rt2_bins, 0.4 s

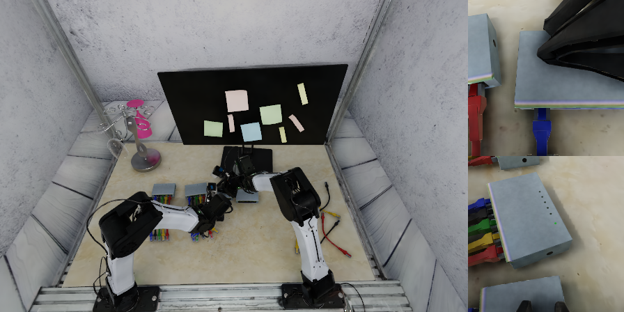R 420 19 37, 18 79 -58, 97 -22 0, 14. L 337 38 22, 72 -4 -69, -6 -100 -1, 6. Camera -146 -47 877, 67 -1 -74, -1 -100 -1

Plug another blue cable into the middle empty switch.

0 128 128 128 128 128 128 214 128 128 128 128 128 128 255
